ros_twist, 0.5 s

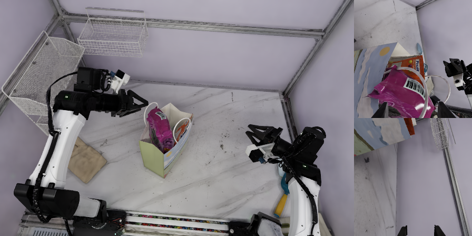R 296 -236 289, 63 76 -19, 33 -4 94, 28. L 323 154 354, 34 -80 -49, -18 -57 80, 50. Camera -100 6 942, 55 3 -84, 8 -100 2

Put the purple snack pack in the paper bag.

right_twist: {linear: {x: 0.000, y: 0.000, z: 0.000}, angular: {x: 0.00, y: 0.00, z: 0.00}}
right_gripper: {position: 0.028}
left_twist: {linear: {x: -0.014, y: 0.036, z: 0.044}, angular: {x: -0.01, y: 0.00, z: 0.00}}
left_gripper: {position: 0.050}
